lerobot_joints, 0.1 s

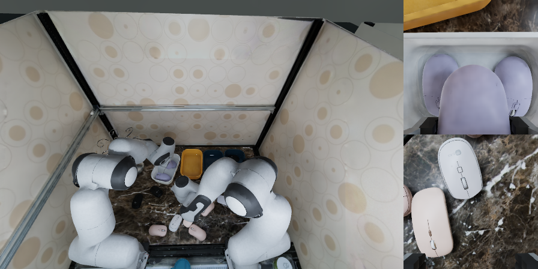R joints 12 13 35 -153 -18 160 -25, 248 13 88, -6 -2 -100, 72 69 -5, 77. L joints -8 24 -8 -126 29 146 110, 528 163 108, 6 20 -98, -96 27 -1, 57. Camera -91 -49 1128, 66 -4 -75, -3 -100 3
{"right_j1.pos": 11.8, "right_j2.pos": 13.4, "right_j3.pos": 35.2, "right_j4.pos": -152.7, "right_j5.pos": -18.1, "right_j6.pos": 159.8, "right_j7.pos": -25.1, "right_grip.pos": 99, "left_j1.pos": -8.0, "left_j2.pos": 23.5, "left_j3.pos": -8.4, "left_j4.pos": -126.4, "left_j5.pos": 29.1, "left_j6.pos": 146.5, "left_j7.pos": 110.3, "left_grip.pos": 73}

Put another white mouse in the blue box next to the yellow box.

{"right_j1.pos": 14.8, "right_j2.pos": 11.5, "right_j3.pos": 35.6, "right_j4.pos": -154.9, "right_j5.pos": -21.2, "right_j6.pos": 161.3, "right_j7.pos": -23.4, "right_grip.pos": 100, "left_j1.pos": -7.7, "left_j2.pos": 23.0, "left_j3.pos": -9.0, "left_j4.pos": -126.9, "left_j5.pos": 28.8, "left_j6.pos": 146.2, "left_j7.pos": 110.3, "left_grip.pos": 21}
